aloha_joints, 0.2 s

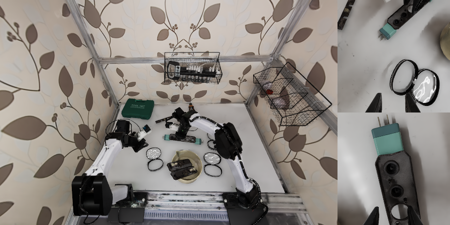R joints 37 132 109 -57 -8 -31, 367 18 60, 7 23 -97, 94 -35 -2, 33. L joints 0 71 50 -47 29 47, 271 226 149, 36 -48 -80, -80 -60 0, 28. Camera -145 48 887, 66 4 -75, 1 -100 -4
[0.003, 1.232, 0.874, -0.812, 0.504, 0.826, 0.30, 0.652, 2.296, 1.902, -0.996, -0.136, -0.535, 0.35]

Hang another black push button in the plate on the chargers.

[0.003, 1.232, 0.874, -0.812, 0.504, 0.826, 0.30, 0.596, 2.074, 1.651, -0.837, -0.090, -0.362, 0.36]
